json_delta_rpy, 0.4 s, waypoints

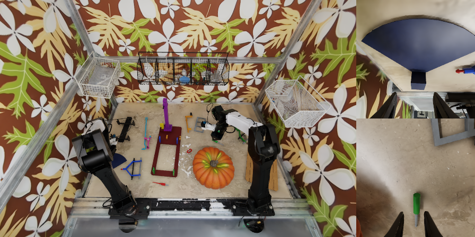R 389 -176 51, 4 7 -100, 87 -49 0, 27. L 231 477 71, -38 12 -92, -17 -98 -6, 49. Camera -118 66 881, 63 0 -78, 0 -100 0

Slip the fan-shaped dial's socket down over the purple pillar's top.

{"right": {"position": {"x": 0.1, "y": 0.0, "z": 0.1}, "grip": 0.30}, "left": {"position": {"x": -25.1, "y": 0.2, "z": -1.9}, "rotation": {"roll": -1.9, "pitch": 6.2, "yaw": -1.2}, "grip": 0.53}}
